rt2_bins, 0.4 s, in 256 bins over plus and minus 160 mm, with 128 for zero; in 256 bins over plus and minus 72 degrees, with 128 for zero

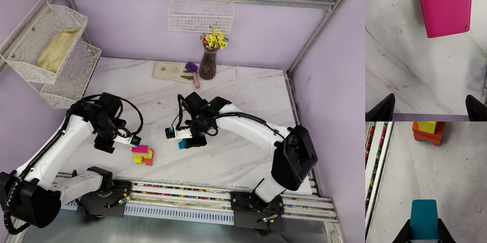R 180 -6 123, -13 37 -92, 96 28 -3, 29. L 167 272 132, 13 3 -99, -97 22 -12, 80. Camera -129 -6 832, 50 3 -87, 9 -100 2

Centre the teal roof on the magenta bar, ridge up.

0 101 201 149 126 128 116 211 139 157 122 102 137 179 29
